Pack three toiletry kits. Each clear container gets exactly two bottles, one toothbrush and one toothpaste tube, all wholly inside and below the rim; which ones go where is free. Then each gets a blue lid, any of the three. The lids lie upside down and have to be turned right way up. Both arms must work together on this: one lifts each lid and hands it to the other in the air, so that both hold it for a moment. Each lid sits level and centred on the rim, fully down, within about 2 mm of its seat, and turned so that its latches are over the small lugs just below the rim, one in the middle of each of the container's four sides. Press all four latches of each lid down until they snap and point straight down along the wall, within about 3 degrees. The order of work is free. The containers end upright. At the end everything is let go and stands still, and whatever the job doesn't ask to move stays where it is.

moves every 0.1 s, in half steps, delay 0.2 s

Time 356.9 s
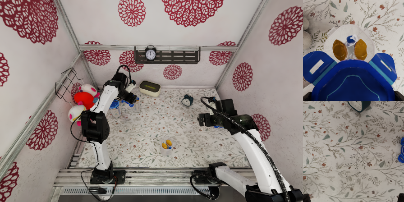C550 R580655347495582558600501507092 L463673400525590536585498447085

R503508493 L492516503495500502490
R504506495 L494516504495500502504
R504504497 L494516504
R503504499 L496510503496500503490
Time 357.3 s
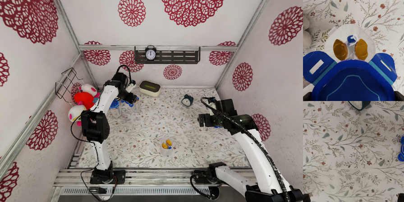C550 R580655347495582557600501508092 L463673400524590535585498447085

L497504501
L500498500500500500504
hold
L501498498500500500490
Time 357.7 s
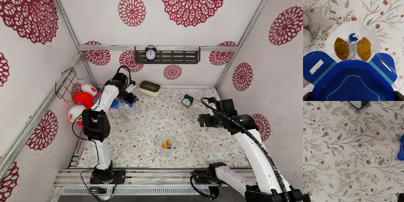C550 R581655346496583556600500508092 L462675400523591534585498447085

hold
L505500503500500500504
L510500507
L517502519498500499490
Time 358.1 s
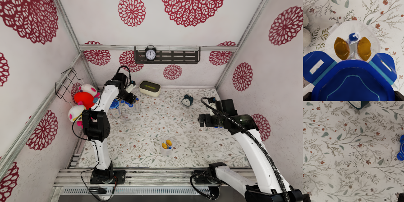C550 R581655346496583556600500508092 L462675400523591533585498447085

L525508532
L531514543496502500504
L539518545497502501500
L537520539498502499490
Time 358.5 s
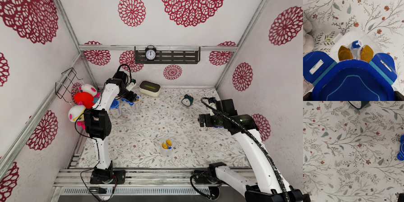C550 R581655346496583556600500508092 L463674405523591535585499447085

L529524531501500498490
L520526518501500498504
L513526510
L510524507501498498490
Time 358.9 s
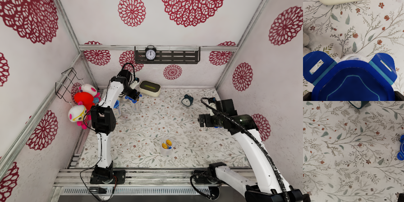C550 R581656346496583556600500508092 L468677411524591534583499445085

L509526500498498499490
L510522498498498499504
L509514500
L509510500500500500490
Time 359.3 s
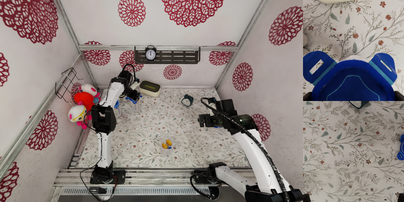C550 R581656346496583556600500508092 L468679412524591534584499445085

L511508501
L511508501500500500504
L511508501
L509508500498498499490
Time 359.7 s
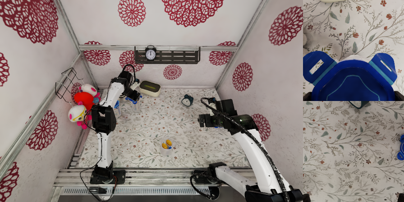C550 R581656346496583556600500508092 L468680412524591534584499445085

L504508500
L500508500498498499504
L500508500
L498508499498500499490
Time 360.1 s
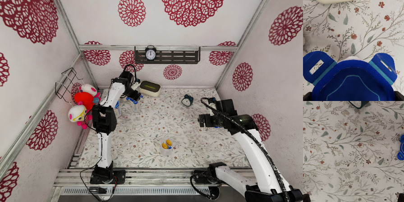C550 R581656346496583556600500508092 L469680412524591534584499445085

hold
L499502502500500500504
L500500500
L500500500500500500490
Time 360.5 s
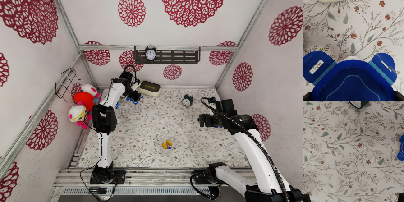C550 R581656347496583556600500508092 L469681412524591533584498446085

hold
L500498500500500500504
L499500502
L499500502500500500490
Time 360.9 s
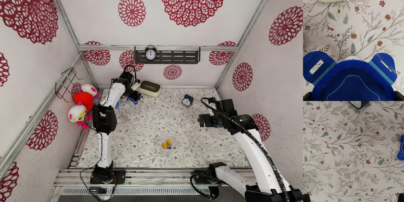C550 R581656347496583556600500508092 L469681412524591533584498446085

L499502502
L501502503503500499504
L501506503
L502510501503500499490
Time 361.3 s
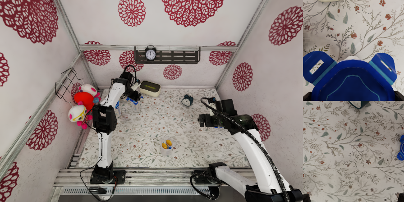C550 R581656347496583556600500508092 L469682412524591533584498446085

L500504500
L499502497500500500504
L500504496
L501504494498500499490
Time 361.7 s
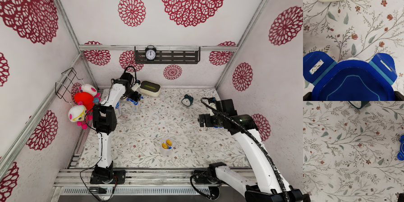C550 R581656347496583556600500508092 L469683412524591534584499446085

L499504493
L498504495498500499504
L501504494
L501504494498500499490
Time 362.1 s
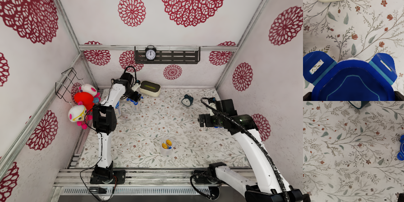C550 R581656347496583556600500508092 L469683412524591534584499446085

L501504494
L501504494498500499504
L501504494
L500504496498500499490
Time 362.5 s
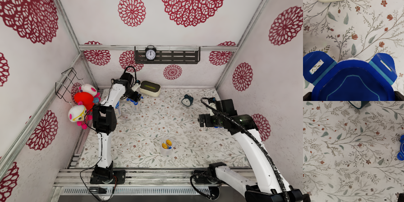C550 R581656347496583556600500508092 L469683412524591534584499446085

L498504495498500499514
L500504496498500499509
L501504494497500501507
L501494498
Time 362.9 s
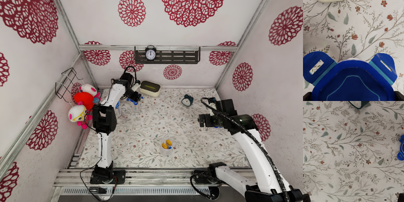C550 R581656347496583556600500508092 L469684412524591534584498446089

L501490498
L499490497498500499500
L500486496
L499480493497500501500
L500468496
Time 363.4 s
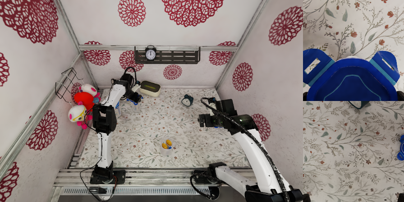C550 R581656347496583556600500508092 L469685411523592533584498446093

L499460497497500501500
L496454503500492500500
L496458505500486500500
L491468505504466497500
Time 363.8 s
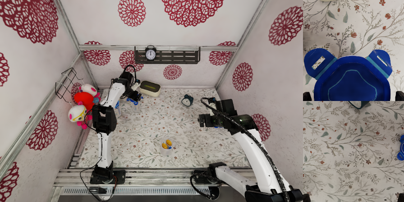C550 R581656347496583556600500508092 L469680412524591534584498446093

L489470510510450498500
L489476499513432495500
L489462490522422495500
L492452485527428495500
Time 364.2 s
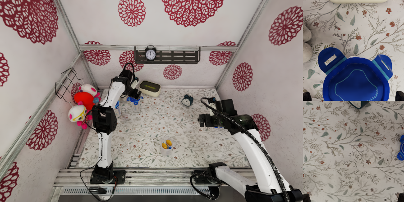C550 R581656347496583556600500508092 L468679412519591536592497460093

L493450490529438496500
L494466499524458496500
L494484499516474499500
L493490501511486501500
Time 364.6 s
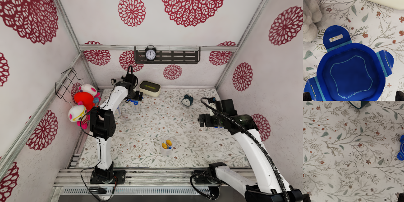C550 R581656347496583556600500508092 L469679407508589544599497489093

L494486499508494502500
L496474503510496502500
L498470504510498502500
L498466504510498502500
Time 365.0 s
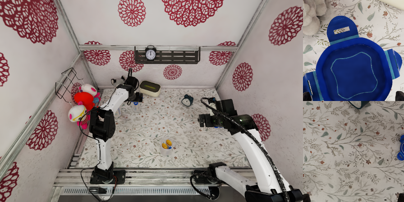C550 R581656347496583556600500508092 L468682406505589544600496496093

L498466504510498502500
L496468503510498502500
L496466503510498502500
L498468504510500502500
L498476504508500502500
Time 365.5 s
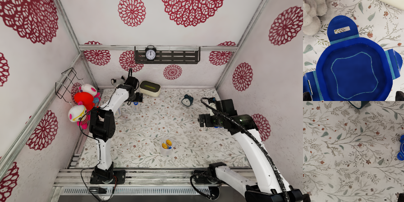C550 R581656347496583556600500508092 L468682406504589545600497496093

L498488504
hold
L499504502
L500506500
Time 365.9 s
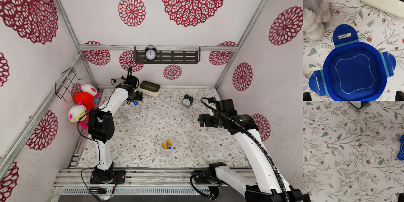C550 R581656347496583556600500508092 L468677406504587549600498497093

L500506500
L500506500
L500506500
L501506498
L500506500
L500506500
L500506500
L501504498
L500504500
L500504500
L500504500
L501504498
L501504498
L500504500
L499506502500498500500
L501510503
L501514503501496498500
L502520505
L504524506503496499500
L503528508505496498500
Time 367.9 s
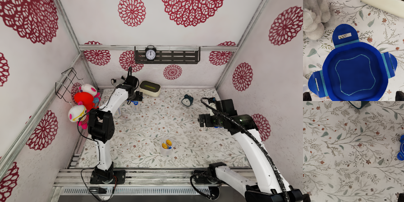C550 R581656347496583556600500508092 L468679406504587549600498496093

L503532508
L502530505503496499500
L504522506
L502516505
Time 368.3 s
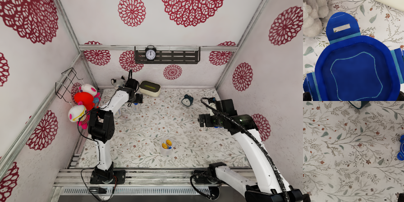C550 R581656347496583556600500508092 L468684406503587548600498497093

L502518501500496500500
L502512501
L503504504
L503504504
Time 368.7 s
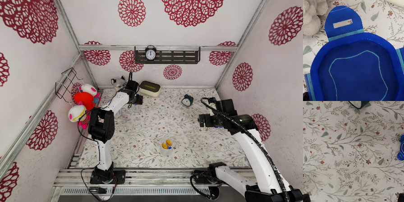C550 R581656347496583556600500508092 L468687406503587549600498497093

L503504504
L503504504
L503504504
L503504504
L501504503
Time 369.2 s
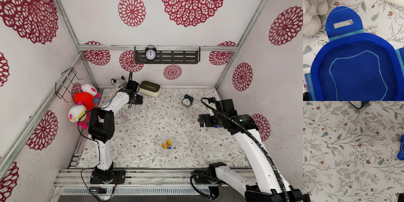C550 R581656347496583556600500508092 L468687406503587549600498497093

L501504503
hold
hold
L500500500500500500495
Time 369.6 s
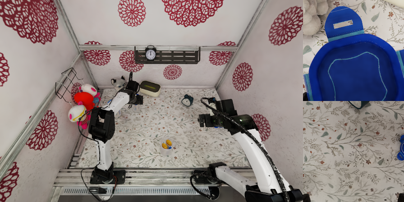C550 R581656347496583556600500508092 L468687406502587549600498498093

L500498500500500500495
L500498500501500498490
L502500501501502498490
L502502501501502498490
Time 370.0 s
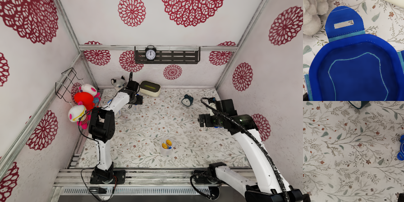C550 R581656347496583556600500508092 L468688406502587549600498499088

L501504498501502498490
L501506498500500500495
L500508496500500500490
L498508495498500499495
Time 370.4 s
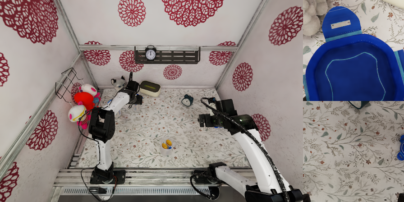C550 R581656347496583556600500508092 L468688406503587549600498499081

L498508495497502501495
L497508492497502501495
L499508493497500501505
L497508492
